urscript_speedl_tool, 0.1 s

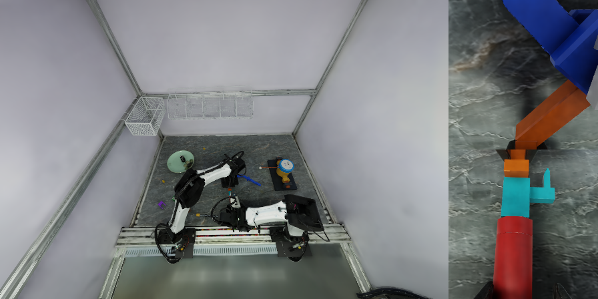R 45 854 257, -10 73 67, 99 0 14, 41. L 20 853 373, -1 100 0, 99 1 16, 12. Camera 889, -1 78 62, 100 1 0

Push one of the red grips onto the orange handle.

speedl(in_tool([0.087, 0.071, -0.059, -0.16, -0.11, 0.17]), a=5) # right
rq_move(140) # right
speedl(in_tool([0.002, -0.002, -0.035, 0.04, -0.04, 0.27]), a=5) # left
rq_move(255) # left
